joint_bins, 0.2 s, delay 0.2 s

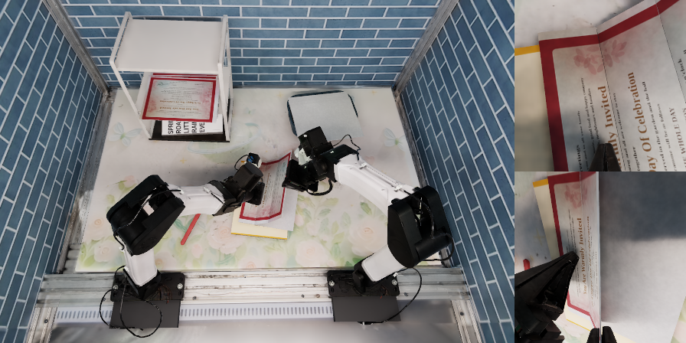R joints 27 91 60 -39 -24 42, 279 -95 104, 10 50 -86, -17 -84 -51, 2. L joints -48 107 51 4 -7 -27, 305 -5 28, 50 -38 -78, -38 -90 20, 0. Camera -123 17 963, 46 -3 -89, -2 -100 2

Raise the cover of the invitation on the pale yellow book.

121 124 117 140 116 124 0 128 128 128 128 128 128 0
